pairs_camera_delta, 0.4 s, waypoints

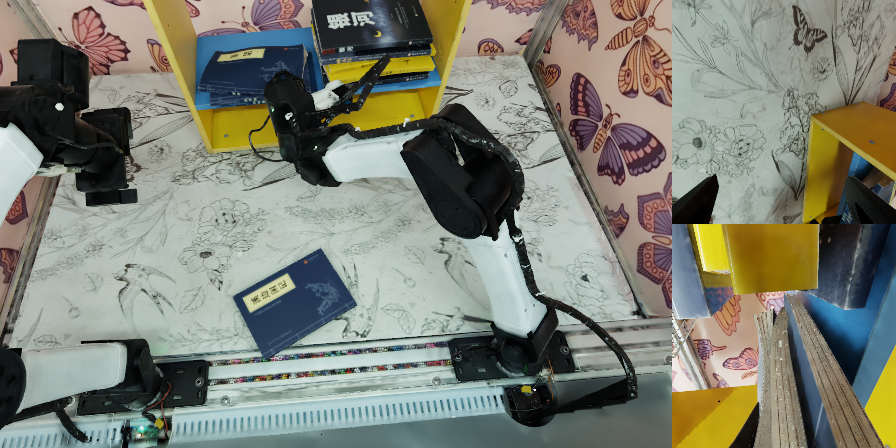R -99 -269 767, -19 -79 59, 4 59 81, 31. L -328 -92 642, -5 6 100, -11 -99 5, 93. Camera 710, 0 -49 -87

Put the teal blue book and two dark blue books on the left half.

R: position x=-7 y=+0 z=+4 rotation rx=-3.4 ry=+0.4 rz=-1.1 grip=+12 | L: position x=+0 y=+0 z=+0 rotation rx=-0.2 ry=-0.2 rz=-0.2 grip=-1
